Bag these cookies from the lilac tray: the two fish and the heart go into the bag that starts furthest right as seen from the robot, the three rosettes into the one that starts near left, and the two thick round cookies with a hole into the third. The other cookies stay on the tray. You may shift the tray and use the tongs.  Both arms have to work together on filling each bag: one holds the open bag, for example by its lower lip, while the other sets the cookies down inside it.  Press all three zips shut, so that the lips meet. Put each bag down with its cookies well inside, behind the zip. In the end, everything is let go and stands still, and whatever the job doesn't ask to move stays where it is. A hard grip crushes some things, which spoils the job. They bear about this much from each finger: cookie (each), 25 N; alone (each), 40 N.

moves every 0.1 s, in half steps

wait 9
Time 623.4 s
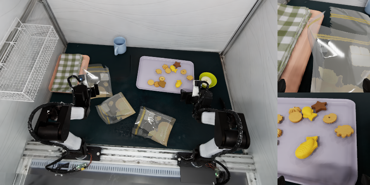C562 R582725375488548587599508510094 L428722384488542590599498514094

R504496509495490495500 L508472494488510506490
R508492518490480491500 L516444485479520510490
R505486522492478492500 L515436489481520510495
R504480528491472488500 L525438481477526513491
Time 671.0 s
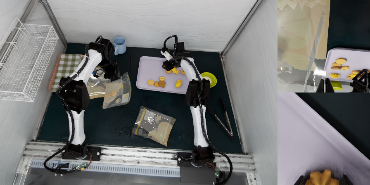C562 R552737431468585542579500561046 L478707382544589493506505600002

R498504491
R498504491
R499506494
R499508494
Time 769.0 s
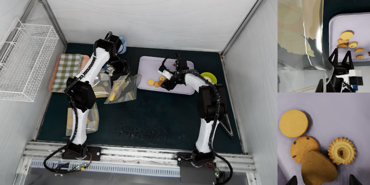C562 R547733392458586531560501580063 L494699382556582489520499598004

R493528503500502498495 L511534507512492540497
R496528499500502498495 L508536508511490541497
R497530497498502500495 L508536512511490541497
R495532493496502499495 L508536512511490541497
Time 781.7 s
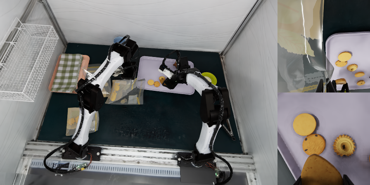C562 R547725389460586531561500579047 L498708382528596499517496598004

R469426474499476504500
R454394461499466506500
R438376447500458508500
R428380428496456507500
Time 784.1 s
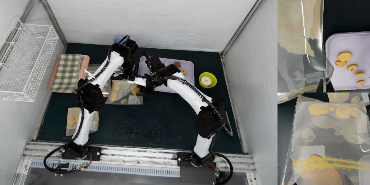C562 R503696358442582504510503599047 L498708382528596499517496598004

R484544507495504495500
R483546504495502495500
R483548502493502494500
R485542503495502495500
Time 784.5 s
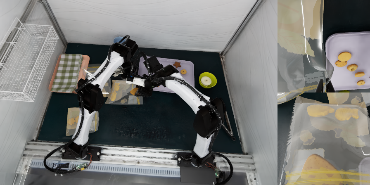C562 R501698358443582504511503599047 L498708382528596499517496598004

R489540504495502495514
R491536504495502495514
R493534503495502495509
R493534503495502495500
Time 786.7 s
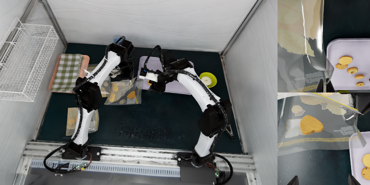C562 R520693363447585505517505598060 L495711383533594494515501599004

R550458540505504507500 L488438499505504462497
R547468554505508507500 L493428494505504460497
R553494557501512506500 L493428494505504458497
R558514552499516506500 L491436494503504460497
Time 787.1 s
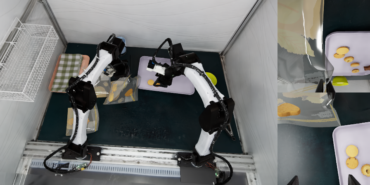C562 R527690371446584511523503597060 L492706384546589494514499599004

R561518549501520506500 L490440491503504460497
R563518549505522507500 L492440492503504460497
R565522548505522507500 L492436490503504458497
R567522550505524507500 L494432492503504458497
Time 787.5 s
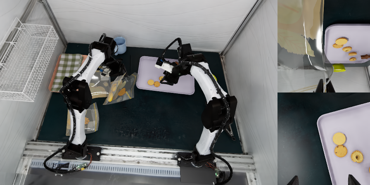C562 R539696379448584518537503593060 L488702384561579492513499599004

R545510539505516507500 L498440491506504466497
R544514541505518507500 L505448489505506477497
R550520542505520507500 L510456484505506485497
R561530547503524507500 L509460486505504487497
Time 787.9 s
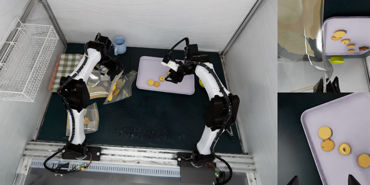C562 R548699385449582525546501589060 L487700385567574492513498599004

R549522538503518507500 L509462488507502489497
R550520542505520507496 L507462487506502491497
R553520545505520505500 L505468489506502493497
R562526551505524505500 L504478493
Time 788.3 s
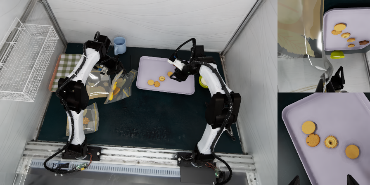C562 R555703390451582531555501584057 L488696384570572493514496599004

R548522540503518505500 L503494495
R555524539503520505500 L500504498
R558524542505522503500 L500508498
R569530550505526503500 L500506500
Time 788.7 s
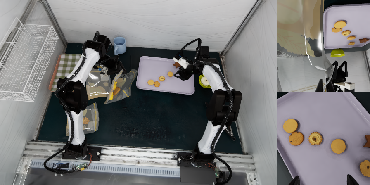C562 R564708397454580538564501577057 L488694384570571494514495599004

R555524539503520503500 L500506500
R559530540503522503500 L500504500
R560532542504524501500 L500504500
R565536548506526501500
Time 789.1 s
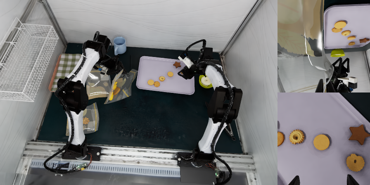C562 R572713402457579543572501569057 L488695383570571494514495599004

R555532539504522501500
R550530534504520501500
R542522530504518501500
R539520527504516501500
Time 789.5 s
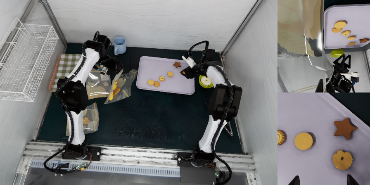C562 R578718407461579548578501562057 L488695383570571494514495599004

R537522525504514501500
R536518521504512501500
R531516517502510500500
R527514514502510500500
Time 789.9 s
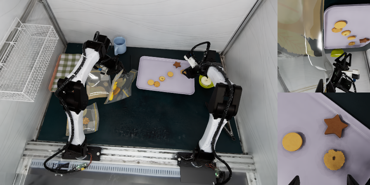C562 R582721409463578550581501558057 L488695383570571494514495599004

R526512514502510498500
R527510516502510498500
R527512514502510498500
R524510512502508500500
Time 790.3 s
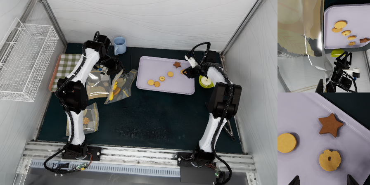C562 R583723411465578551583501556057 L488695383570571494514495599004

R521506509
R517502506
R515502505
R516504504
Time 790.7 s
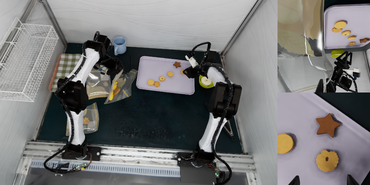C562 R584723411465578552584500555057 L488695383570571494514495599004

R514504503
R512502503
R508502502
hold
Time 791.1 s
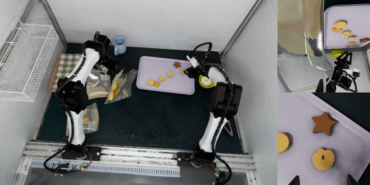C562 R586723411466578553584500554057 L488695383570571494514495599004

hold
hold
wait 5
L513518480503506513497
L525536461506512528497
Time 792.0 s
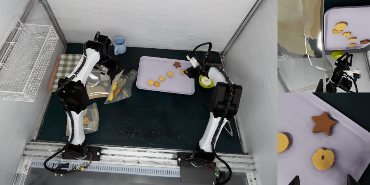C562 R586723411466578553584500554057 L489697382568573492516495599004

L526536459504510526497
L525532452509512531497
L518526457515510532497
L508512467518506529497
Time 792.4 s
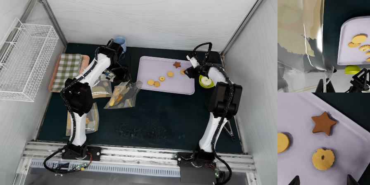C562 R586723411466578553584500554057 L495706375556582486526499597004

L513514462520508529497
L516518458522508532497
L510516465520506527497
L512522464520506527497
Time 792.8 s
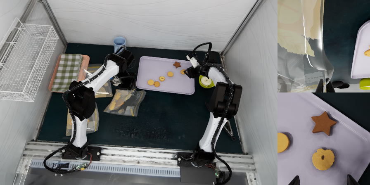C562 R586723411466578553584500554057 L500713365540591487535498594004

L510526465522506530497
L507522471522504528497
L514524466524506528497
L512528464526508529497
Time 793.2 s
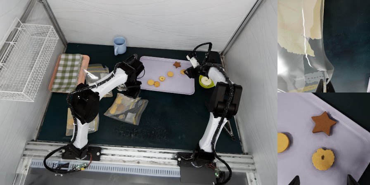C562 R586723411466578553584500554057 L504721357525596491543498590004

L509522471525506524497
L506520473524506522497
L504516482524502520497
L501514486522502519497
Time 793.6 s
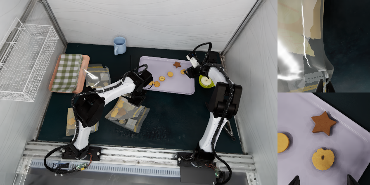C562 R586723411466578553584500554057 L507727350512599497550497587004

L501512488521502517497
L496510491517500514497
L490508500512498511497
L487510505508496508497
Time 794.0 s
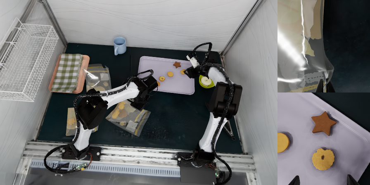C562 R586723411466578553584500554057 L509729348507600502552494585004

L486512509507496506497
L486518507505496503497
L485520503505496505497
L487522503505496505497
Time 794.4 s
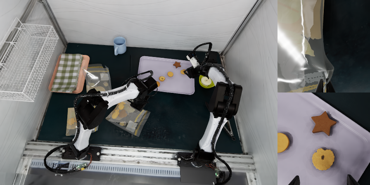C562 R586723411466578553584500554057 L508730348507600504552493585004

L488520506505496503497
L488516506503496503497
L489512504503498505514
L489508504503498505513
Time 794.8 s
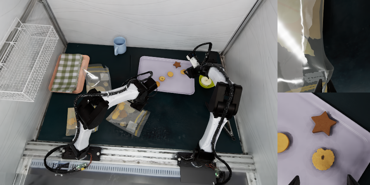C562 R586723411466578553584500554057 L508732348507600505552492585011

L487508503503498505510
L487508503501498504500
L487508503
L489506502
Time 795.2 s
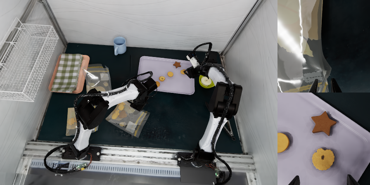C562 R586723411466578553584500554057 L508732349507600505552492585016

L491506502
L493504503
L496502501
hold
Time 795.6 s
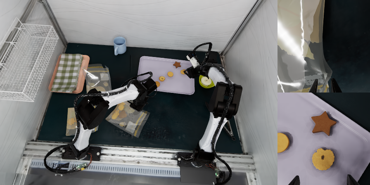C562 R586723411466578553584500554057 L507733349506600505552492585016

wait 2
L498476498
L497450497
L495410495497500503493
L497372495495500505493
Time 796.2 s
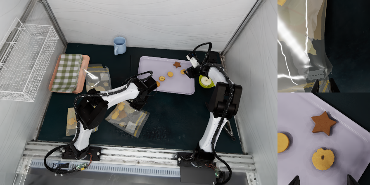C562 R586723411466578553584500554057 L507728349504600504551494586010

L487390466495500505495
L468432433492500506500
L456474414490500510500
L462486407490500506495
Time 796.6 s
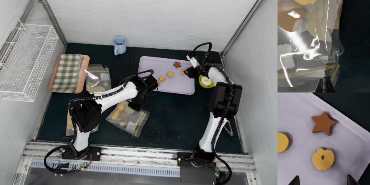C562 R586723411466578553584500554057 L503720341500600501551500586002

L472486414496500501500
L483482439
L500500465502498492500
L507524487502498490500
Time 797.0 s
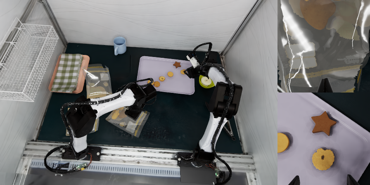C562 R586723411466578553584500554057 L499722332496600498551503586000

L506550491502498492500
L513558497502500490500
L520546501505500489500
L522538503502500490500
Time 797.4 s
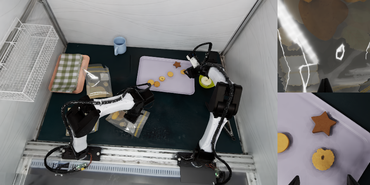C562 R586723411466578553584500554057 L498731331497600499550503586000

L520522502502500492500
L518514500501502494500
L516514500501502494500
L516514500501502494500
L516484500501502494500
L516452500501502494500
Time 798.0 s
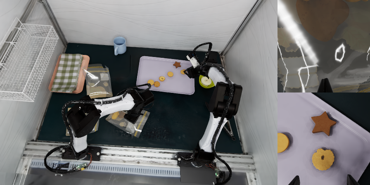C562 R586723411466578553584500554057 L498731331497600499550503586000

L516424500501502494534
L516398500501502494534
L508386494499502496521
L498382489
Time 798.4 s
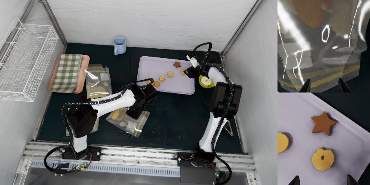C562 R586723411466578553584500554057 L501720333499600500550500586034

L493410484
L490440481
L486466480
L493472484
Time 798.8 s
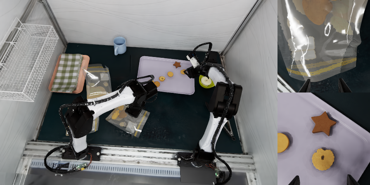C562 R586723411466578553584500554057 L500714332497600499550502586034

L499472487
L504474491501502494500
L505480495501500494500
L506488499
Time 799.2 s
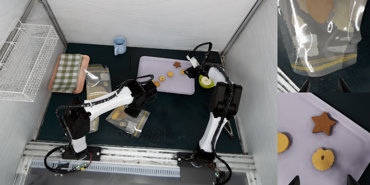C562 R586723411466578553584500554057 L500711331499600500551501586034

L504498501
hold
L502504500
L500504502
L500504502
L500504502
L500504502
L500504502
L500504502
L500504502
L500504500
L500504500
L500504500
L500504502
L500504500
L500504500
hold
L475504519500508502500
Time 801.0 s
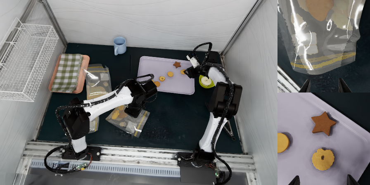C562 R586723411466578553584500554057 L500710331500600500551500586034

L453504536499514504500
L433502552499522504500
L426496557501526504500
L426490555502532502500
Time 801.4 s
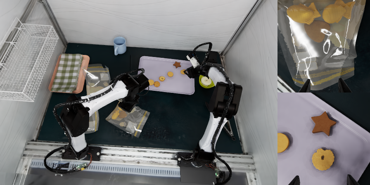C562 R586723411466578553584500554057 L491713339497600497555504583034

L426486553503534503500
L424482555505536503500
L421484552505536503500
L421484552505536505500
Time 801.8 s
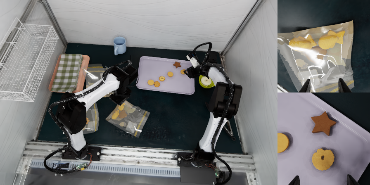C562 R586723411466578553584500554057 L479713348496600497564505577034

L421486552503536505500
L420484554503536507500
L422484554503536507500
L424484556505536507500
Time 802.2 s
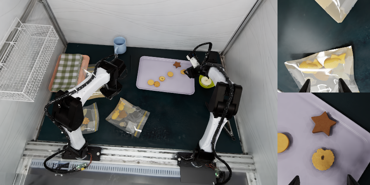C562 R586723411466578553584500554057 L467712357495600498573505569034

L425488559504536509500
L425494559502536509500
L427496561500536510500
L425494561500536508500
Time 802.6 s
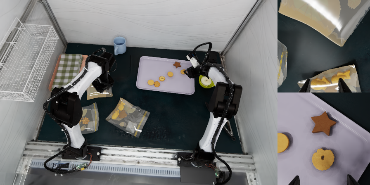C562 R586723411466578553584500554057 L455712366493600499580506559034

L425492561502536509500
L425492561502536509500
L425492561502536511500
L427492561500536510500
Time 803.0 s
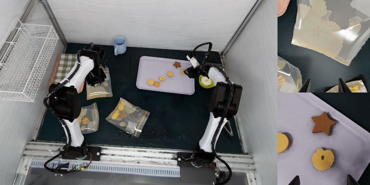C562 R586723411466578553584500554057 L444712376491600501587508548034

L425494559500534510500
L423494558500534510500
L426494555500532508500
L446494541498528508500
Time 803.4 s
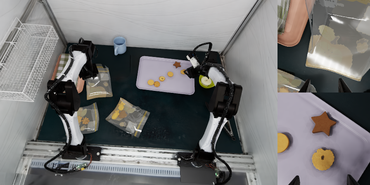C562 R586723411466578553584500554057 L432712385489599502592510538034

L456494533498524508500
L463494528498522508500
L465494529501520506500
L465494527501516506500
